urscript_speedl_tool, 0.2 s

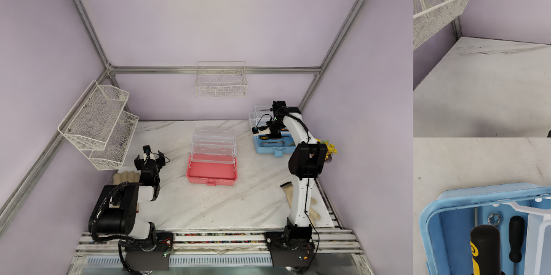R 356 755 614, -6 97 22, -2 -22 97, 14. L -296 748 483, -36 25 90, 93 11 34, 92. Camera 877, 0 78 63, 100 -1 0

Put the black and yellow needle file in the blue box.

speedl(in_tool([-0.031, 0.005, 0.016, -0.02, 0.01, 0.01]), a=5) # right
rq_move(232) # right
speedl(in_tool([0.000, 0.000, 0.000, 0.00, 0.00, 0.00]), a=5) # left
rq_move(0) # left
